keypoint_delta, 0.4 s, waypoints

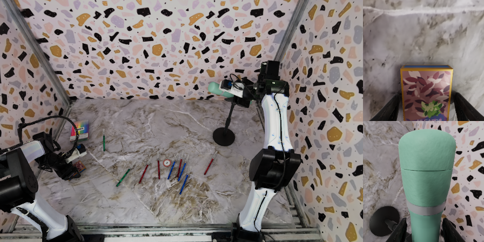R 203 560 621, -55 59 59, 23 -57 78, 45. L -488 861 422, 18 97 16, 73 -2 -69, 71. Camera 877, 1 76 64, 100 -1 0

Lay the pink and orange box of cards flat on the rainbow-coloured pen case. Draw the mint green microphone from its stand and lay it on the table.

R500500500503495508497505492 L499500500495499508509499493
